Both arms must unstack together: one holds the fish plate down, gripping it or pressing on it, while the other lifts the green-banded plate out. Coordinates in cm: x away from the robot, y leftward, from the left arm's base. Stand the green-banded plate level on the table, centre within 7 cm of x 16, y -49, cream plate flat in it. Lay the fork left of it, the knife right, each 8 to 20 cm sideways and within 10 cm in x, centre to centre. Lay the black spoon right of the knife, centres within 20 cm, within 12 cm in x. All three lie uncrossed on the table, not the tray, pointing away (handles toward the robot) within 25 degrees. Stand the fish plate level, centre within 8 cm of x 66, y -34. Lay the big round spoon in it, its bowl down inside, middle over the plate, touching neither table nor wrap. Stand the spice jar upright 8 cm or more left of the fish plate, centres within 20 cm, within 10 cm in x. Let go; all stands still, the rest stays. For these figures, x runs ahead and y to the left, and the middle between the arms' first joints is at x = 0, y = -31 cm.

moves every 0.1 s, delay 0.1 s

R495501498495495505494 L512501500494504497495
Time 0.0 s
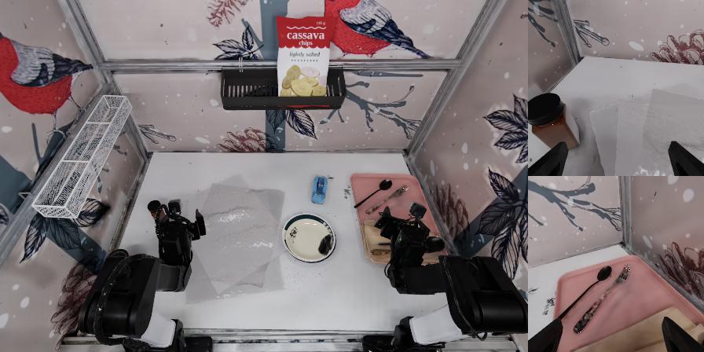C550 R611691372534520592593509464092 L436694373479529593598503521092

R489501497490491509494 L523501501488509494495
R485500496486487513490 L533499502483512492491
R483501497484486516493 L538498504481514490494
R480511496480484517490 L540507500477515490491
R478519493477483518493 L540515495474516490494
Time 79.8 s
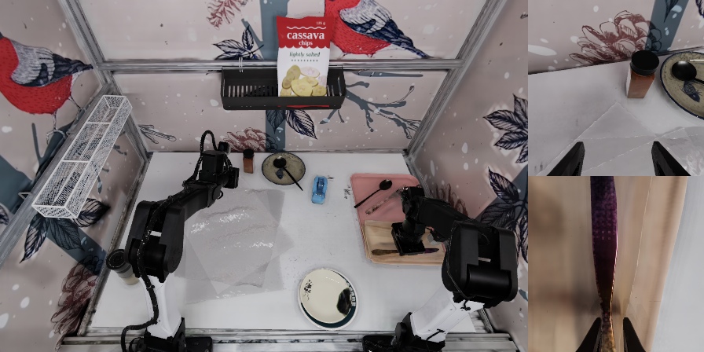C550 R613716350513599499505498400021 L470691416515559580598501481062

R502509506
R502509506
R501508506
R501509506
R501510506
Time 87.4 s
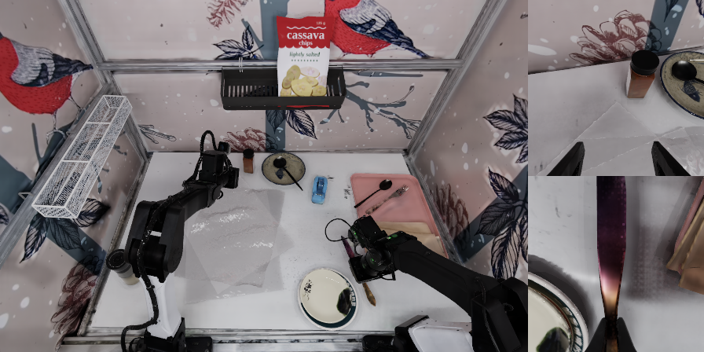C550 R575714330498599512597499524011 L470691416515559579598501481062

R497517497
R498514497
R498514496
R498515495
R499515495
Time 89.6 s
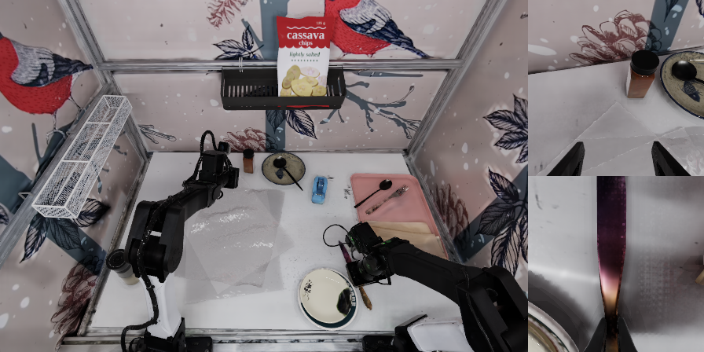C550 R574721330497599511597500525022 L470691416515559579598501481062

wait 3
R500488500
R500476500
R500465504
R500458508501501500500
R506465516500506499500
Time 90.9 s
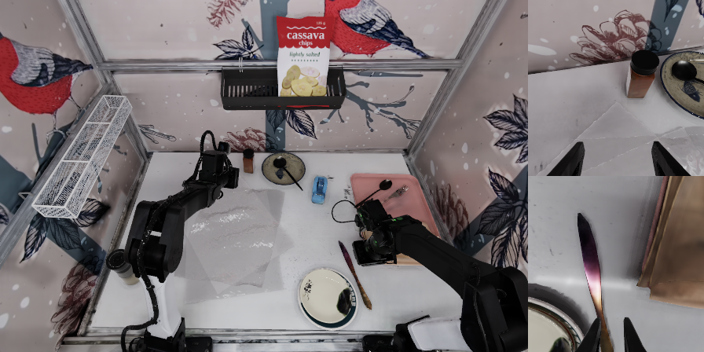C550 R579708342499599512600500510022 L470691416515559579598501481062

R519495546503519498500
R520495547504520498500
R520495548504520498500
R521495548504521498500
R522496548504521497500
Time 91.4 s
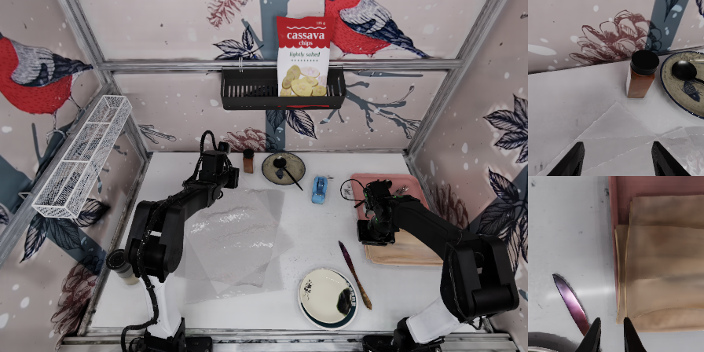C550 R585707358501599513599500488022 L470691416515559579598501481062

R522496547504521497500
R523497545503521497500
R523497544503521497500
R524497544502522497500
R524498541501522497500
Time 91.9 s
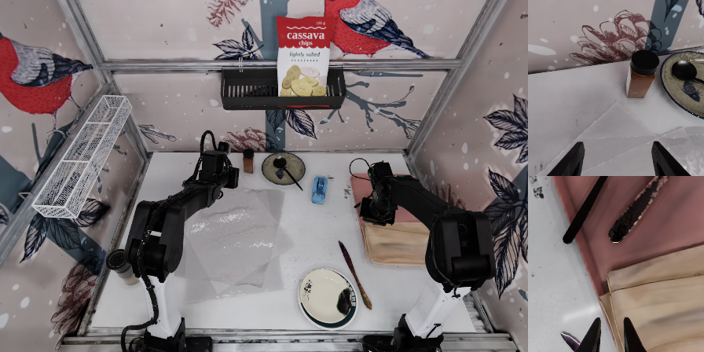C550 R592707377505598517594501466022 L470691416515559579598501481062

R525499540501522497500
R525500538500522496500
R525500537500522496500
R525501537500523496500
R526501536499523497500
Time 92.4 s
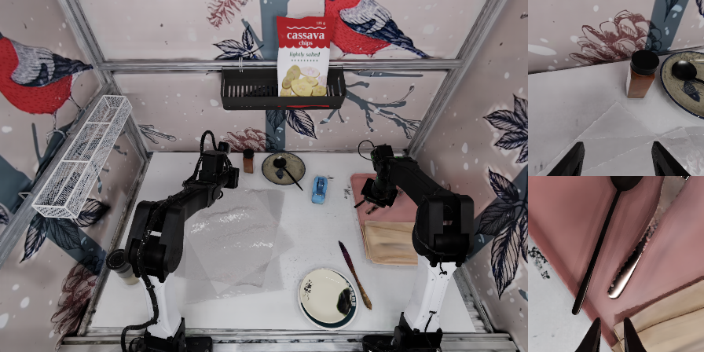C550 R598706394510598518584502445022 L470691416515559579598501481062

R526501535499523497500
R521502521498517497500
R519503514497516497500
R517504511496515497500
R518504517497515497500
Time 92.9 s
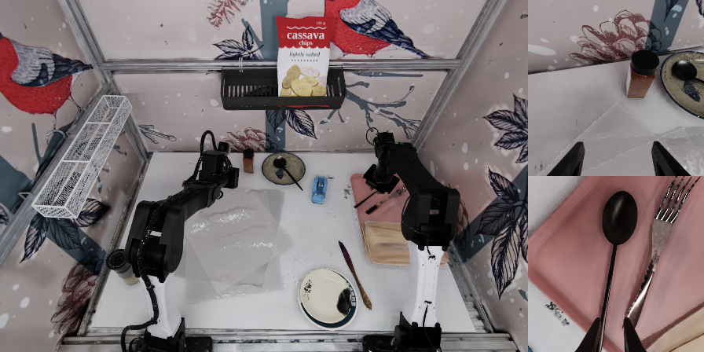C550 R603706407513598517572502431022 L470691416515559579598501481062

R517505511497512497500
R515511502496510497500
R513513497496508497500
R511514499497507496500
R511514502498507496500
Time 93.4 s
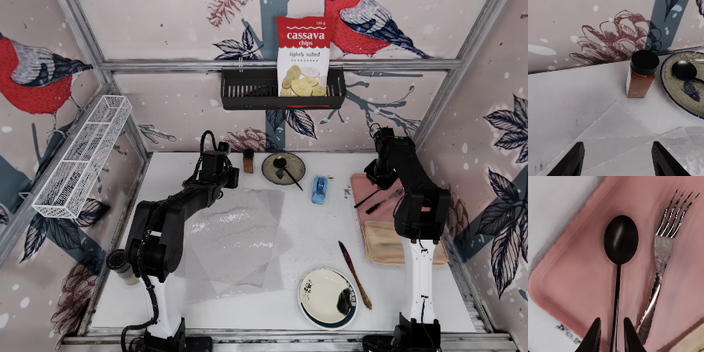C550 R606708411515598515566502425022 L470691416515559579598501481062

R512513504499506496500
R511512504499506497500
R511511504499506497500
R511509504499506497500
R511508502499505497500
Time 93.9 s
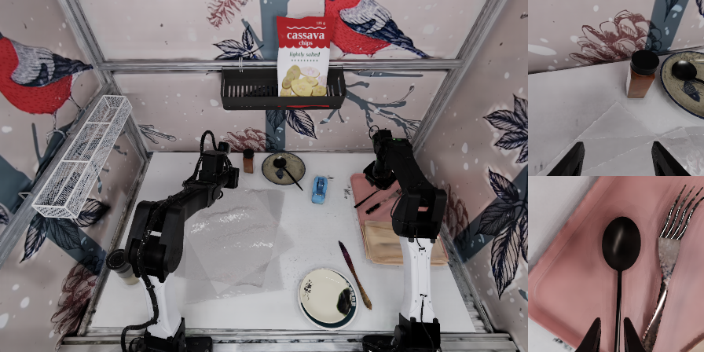C550 R606711413515598515564502423022 L470691416515559579598501481062

R510506499499504497500
R510505498499504497500
R510505498499504497500
R510504498499504497500
R508504499499503497500
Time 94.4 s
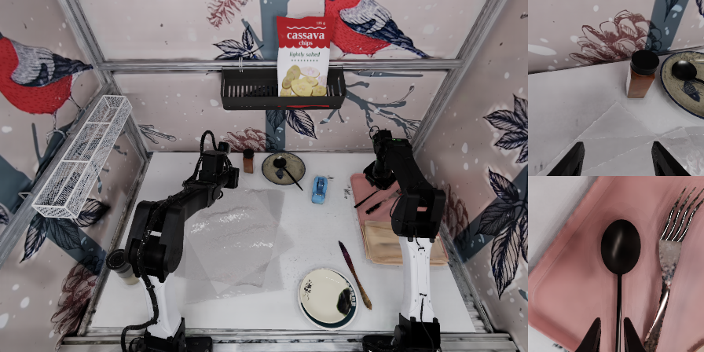C550 R607711413516598514563501422022 L470691416515559579598501481062

R505504499499502498500
R502504500
R500503500
hold
R499498501
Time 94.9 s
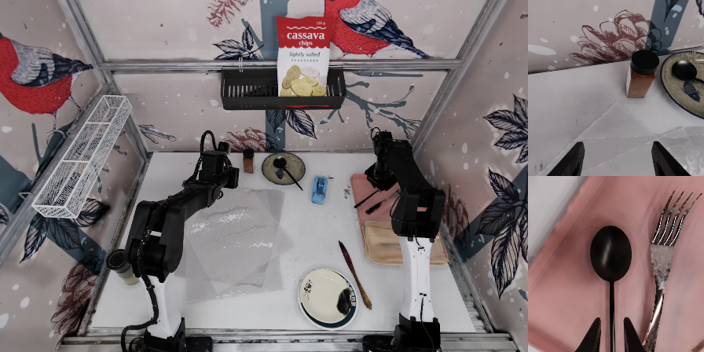C550 R609713412519597513561499421022 L470691416515559579598501481062

R499497501
R499497501
hold
hold
hold
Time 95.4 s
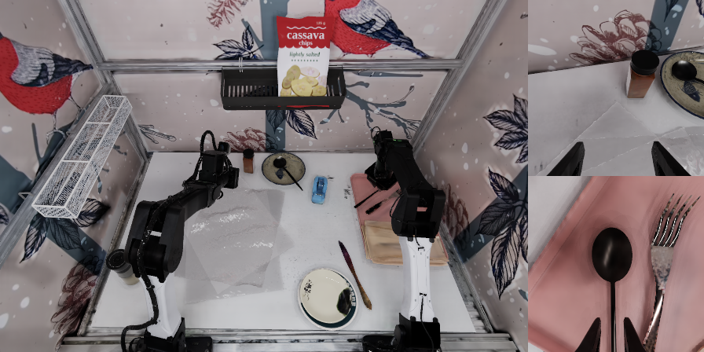C550 R609712413519597514561499421022 L470691416515559579598501481062

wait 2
R498507498
R496512496500498500500
R495516496
R497509499
R498497507506499500500
R499498508506499500500
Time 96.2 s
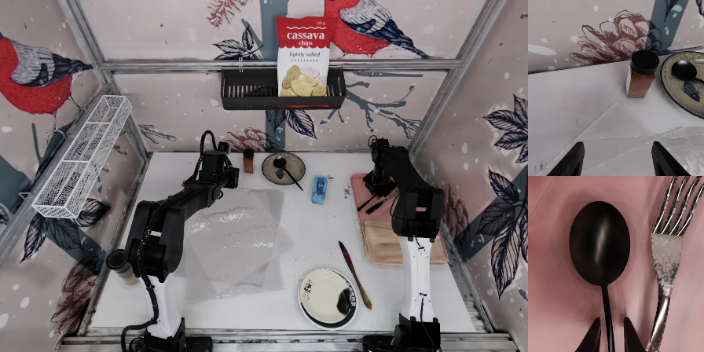C550 R609720409518598508561495421022 L470691416515559579598501481062

R499498506505499500500
R499498505504499500500
R498498504503499500478
R498498503503499500478
R498497502502499500492
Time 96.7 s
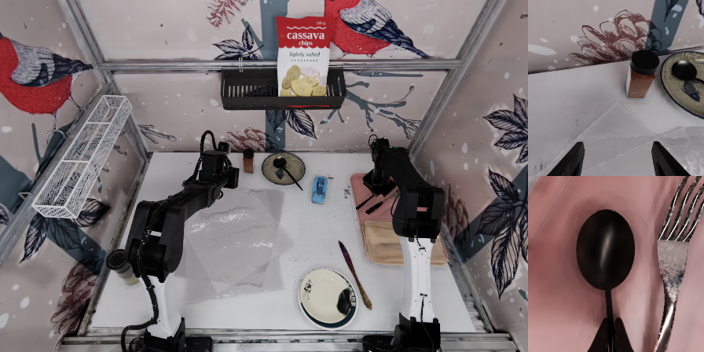C550 R609720411519598512561498421006 L470691416515559579598501481062

R498497501501499500495
R498497500
R498498499
R498494500
R499490500
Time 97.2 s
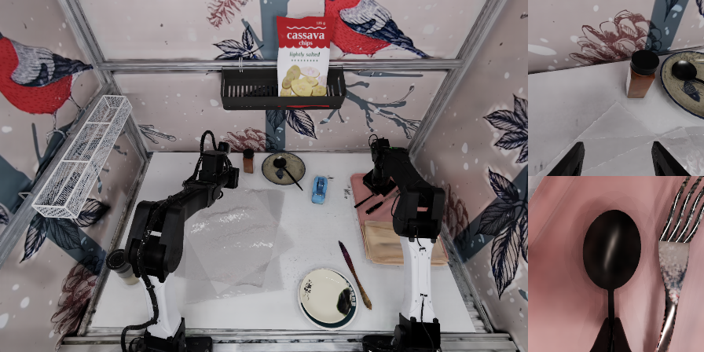C550 R609720411519597512561498421006 L470691416515559579598501481062

R498481501
R499471501
R499461503
R498456503
R498469499
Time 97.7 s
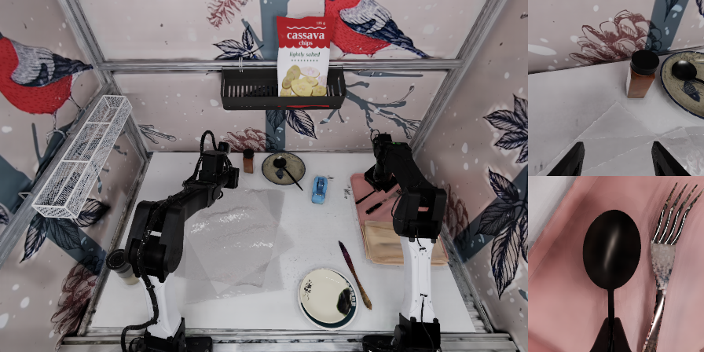C550 R609710413519597515561501421006 L470691416515559579598501481062

R498487495
R498506490494499500496
R498509492495499500496
R498509496496499500496
R498506498
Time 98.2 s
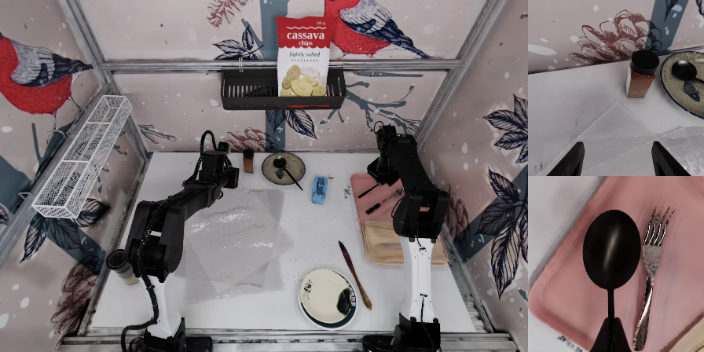C550 R609706412519597514561500421006 L470691416515559579598501481062

R498503500
R499503500
R499501500
hold
hold
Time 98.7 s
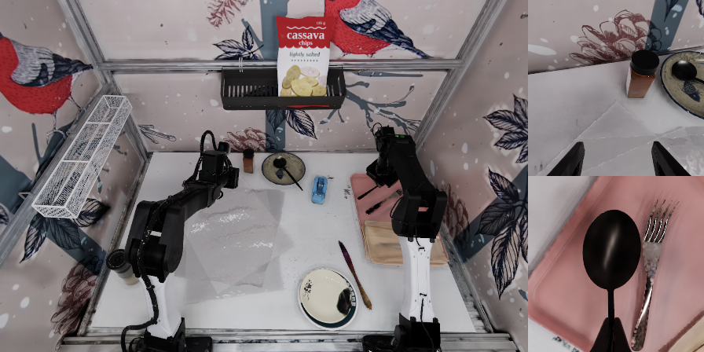C550 R609707411519597513561499421006 L470691416515559579598501481062

R494500488501492500496
R488500475501483500496
R482495465503476500496
R479475477512473501496
R478467487517472502496
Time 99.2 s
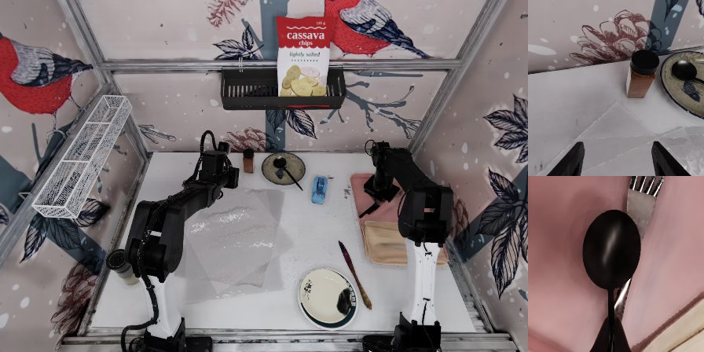C550 R605714395517598504575490434006 L470691416515559579598501481062

R478471486516471503496
R478480480512471503496
R478486475510471503496
R477487473509471503496
R476485473510472503496
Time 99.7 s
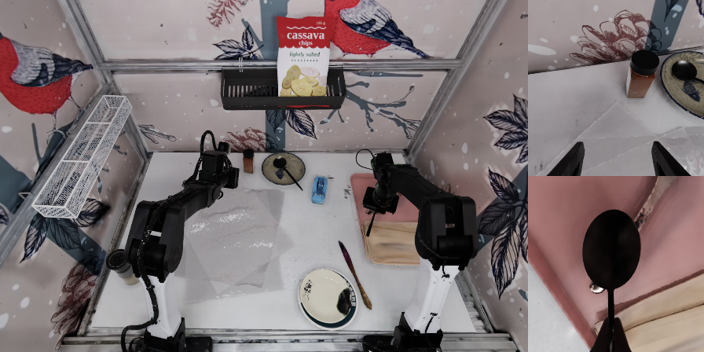C550 R597711382511598515593495463006 L470691416515559579598501481062

R475484473510473503496
R475485472509473503496
R475487470508474503496
R476489468508475503496
R476491466507476504496
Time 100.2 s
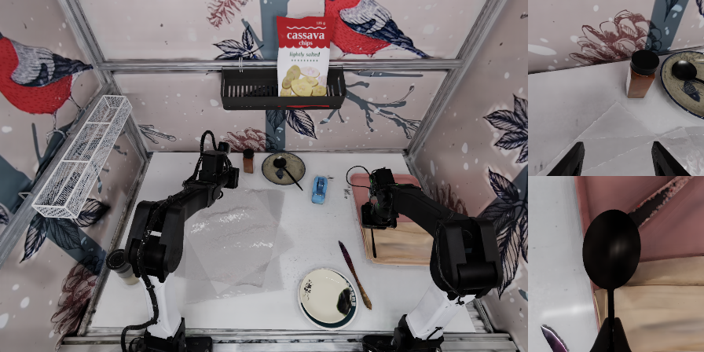C550 R589709367504598521600497495006 L470691416515559579598501481062

R475492466507476504496
R476497469507480504496
R478502472506485504496
R484501483505491504496
R488506490505495504496
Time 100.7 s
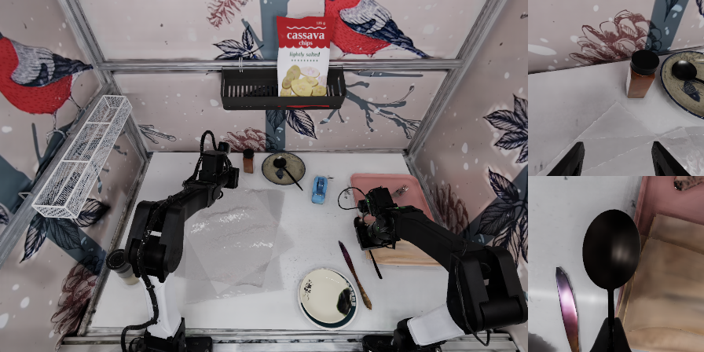C550 R582710353498598522598498518006 L470691416515559579598501481062

R490508495506498504496
R491510494506499504496
R493508499506500504496
R495505505506501504496
R495504508506501504496
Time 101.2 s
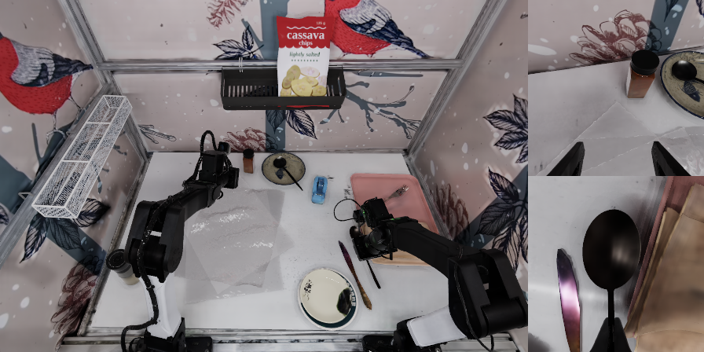C550 R581715350497597522598498521006 L470691416515559579598501481062

R496506506505501504496
R497508502503501503496
R497510500502501503496
R497510501503501503496
R497509501503501503496
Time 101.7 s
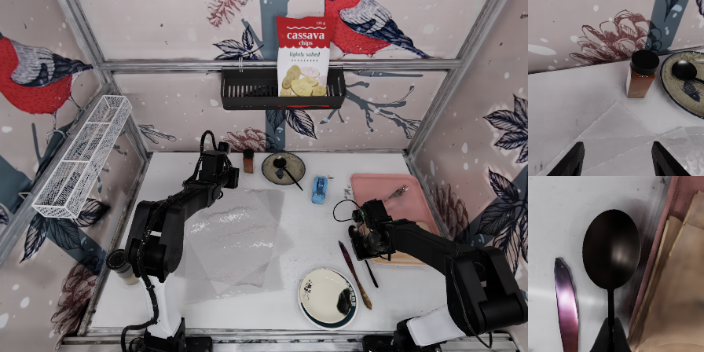C550 R580718351497597524598498521006 L470691416515559579598501481062

R497506501503501503496
R497503502503501504496
R497501502502501504496
R497501500502501503496
R498501499501501503496
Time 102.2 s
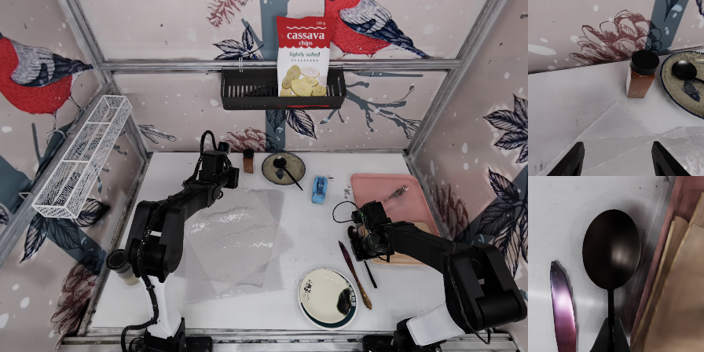C550 R580719352497597525598498521005 L470691416515559579598501481062

R498501499502501503496
R498500499502501503496
R498499500502501502496
R498496502
R499496503
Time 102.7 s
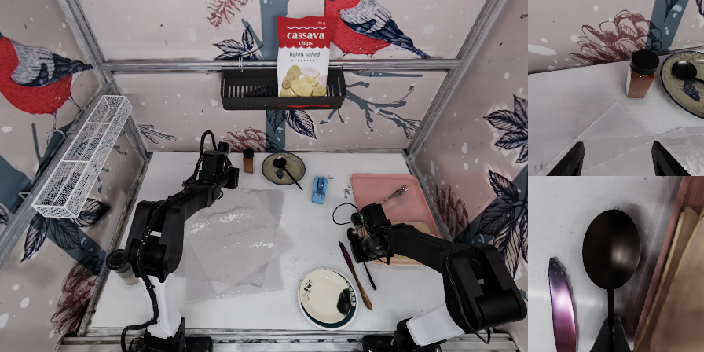C550 R580720351495597526598499521005 L470691416515559579598501481062

R500497502
R500498501
hold
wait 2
R501500499499500500514
R500500499499500500512
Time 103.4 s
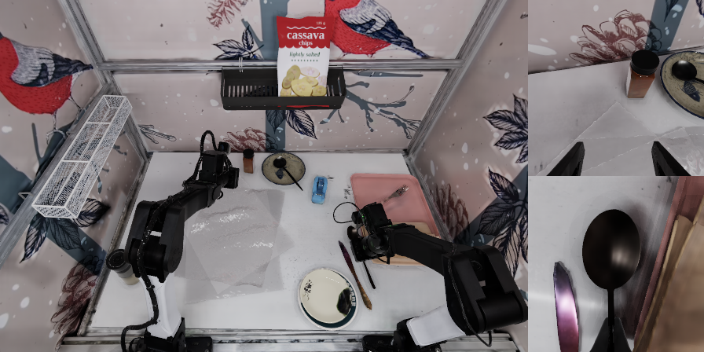C550 R580719352495596527598500520007 L470691416515559579598501481062

R500500499499500500509
hold
hold
hold
R500489500
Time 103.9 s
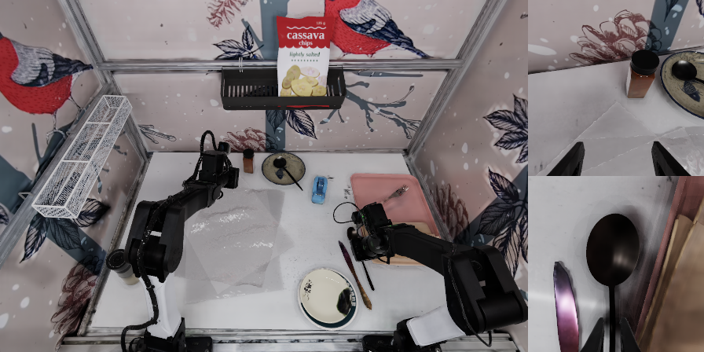C550 R580719351495596527598500520017 L470691416515559579598501481062

R500477500
R501467503
R501462505501501500500
R508471511499507500500
R516480515496513500500
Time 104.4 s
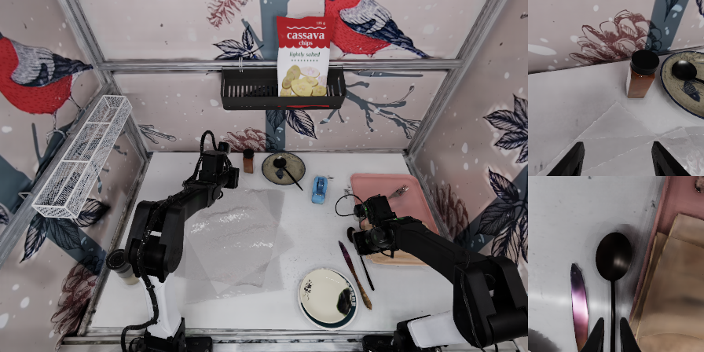C550 R579708354494595529598500520017 L470691416515559579598501481062

R524491523495520500500
R527500527494523500500
R527506529494524500500
R528506530494525500500
R529504533495526499500
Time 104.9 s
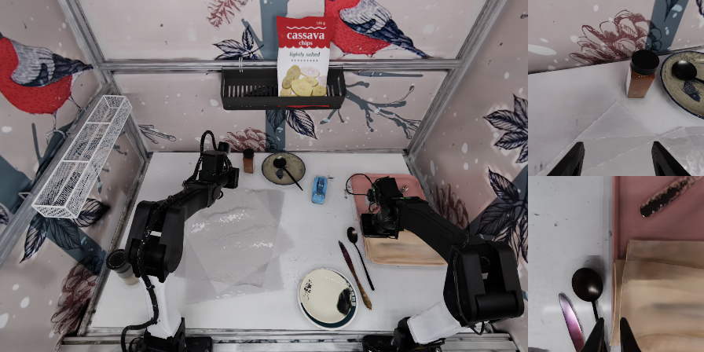C550 R588705365498597526600503493017 L470691416515559579598501481062

R530504534496526499500
R530505532496526499505
R531506530495526499505
R531507530495526498500
R531507530494527498500
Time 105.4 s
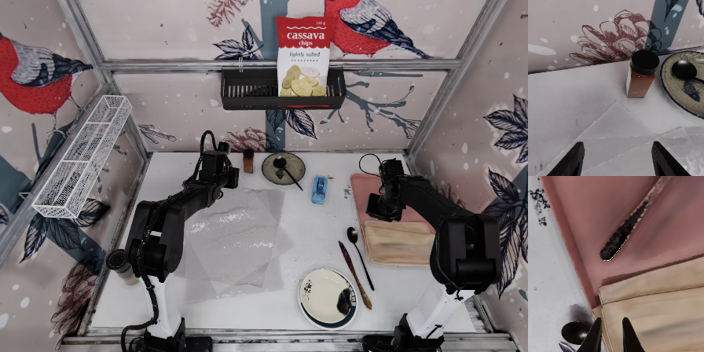C550 R597705380504597523593505463021 L470691416515559579598501481062

R531508529494527498500
R532509528493527499500
R533510526493527499500
R532510524493527499500
R523511512493520498500
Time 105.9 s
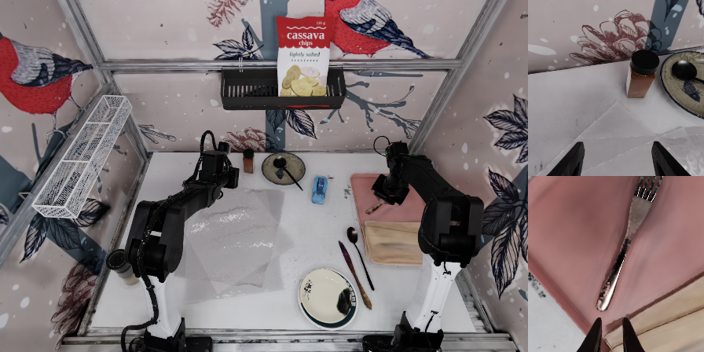C550 R608704396509598520576506435021 L470691416515559579598501481062

R521512508492518498500
R519512506492516498500
R521512511493516498500
R519513506493513498500
R516518499492510497505
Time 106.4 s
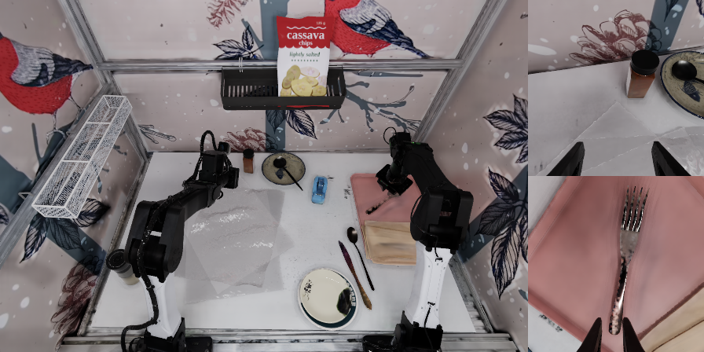C550 R613704404511598516563506422021 L470691416515559579598501481062

R512521495492507497505
R510523495493506497500
R511523497494505497500
R511521499496505497500
R512520500496504497500
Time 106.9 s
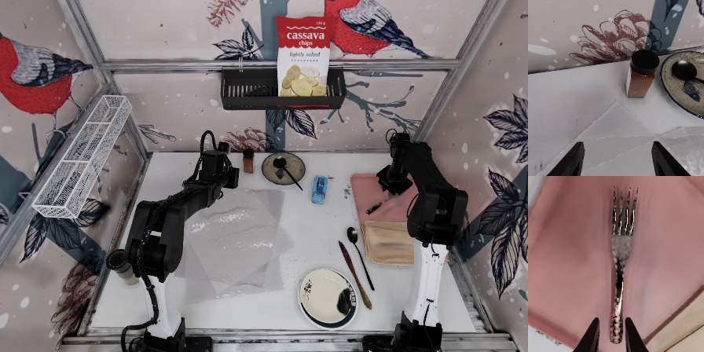C550 R614708403511599511558503418025 L470691416515559579598501481062

R512520501497504497500
R511518502497503497500
R510516501497503497500
R510513501497502496500
R509512500497502496500
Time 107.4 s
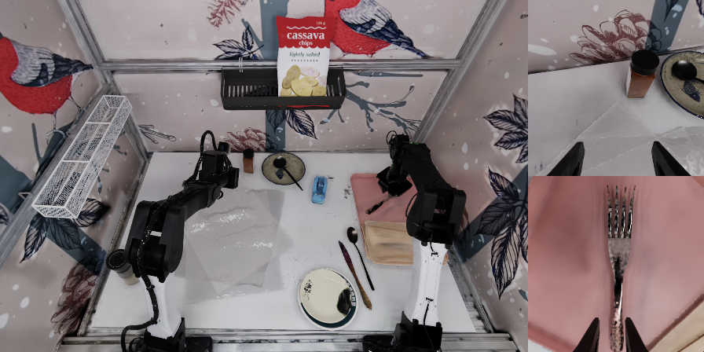C550 R614710404511599511556503417025 L470691416515559579598501481062

R509512499497501496500
R509513498497501497500
R507512498497501497500
R506508498
R503503500
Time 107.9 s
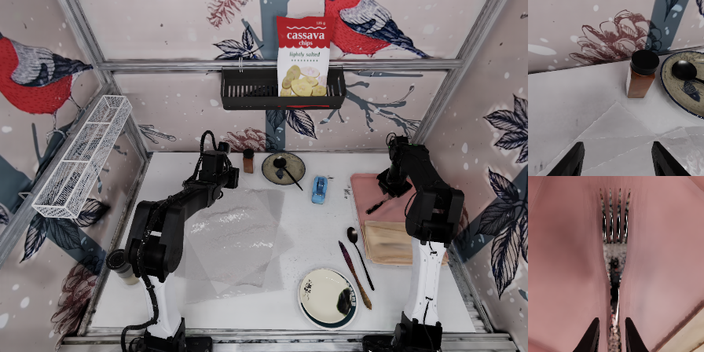C550 R616713403514599508555499416025 L470691416515559579598501481062

hold
hold
hold
hold
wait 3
R501505501
